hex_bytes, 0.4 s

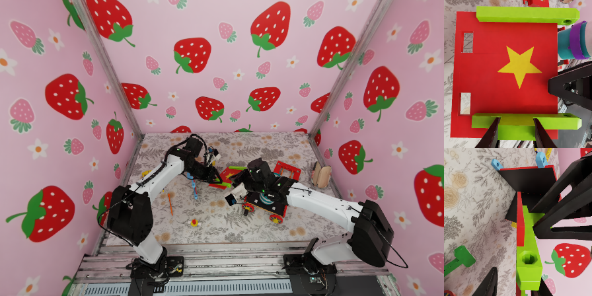R 60 686 420, -61 62 49, -46 -79 41, 34. L -10 686 423, 70 72 0, 63 -61 -48, 32. Camera 863, 1 74 67, 100 -1 0

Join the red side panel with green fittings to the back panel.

8067F4876800800800A387FB8008008007FA7FBFFF
